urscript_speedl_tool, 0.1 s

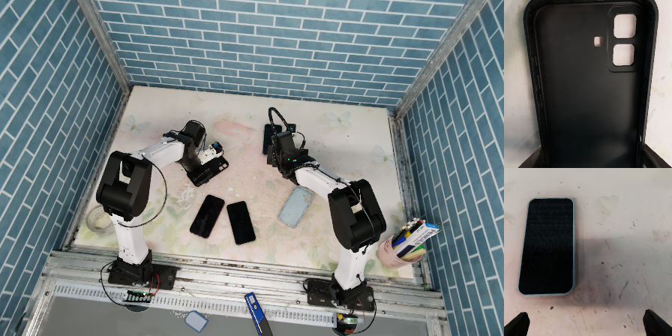R 145 916 566, 8 72 69, 99 -2 -10, 93. L -166 974 512, 15 98 11, 63 -1 -78, 74. Camera 988, 2 88 48, 100 -2 0

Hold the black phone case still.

speedl(in_tool([-0.012, -0.003, 0.005, 0.00, -0.06, -0.04]), a=5) # right
rq_move(0) # right
speedl(in_tool([-0.023, 0.029, -0.109, -0.10, -0.18, -0.01]), a=5) # left
rq_move(85) # left
